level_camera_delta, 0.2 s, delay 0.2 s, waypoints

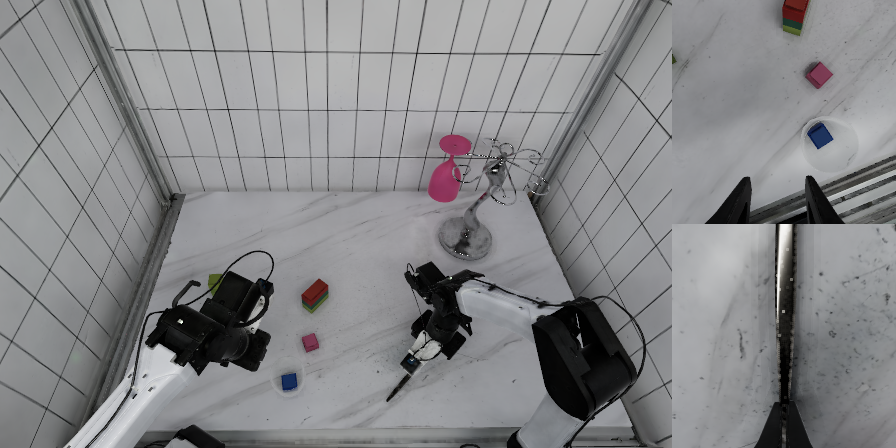R 218 876 365, -9 99 -9, -70 0 71, 5. L -155 726 315, 13 93 34, 92 1 -38, 36. Camera 897, 1 76 65, 100 -1 0

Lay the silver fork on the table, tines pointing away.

R500498497498499500495 L501500499499499500501
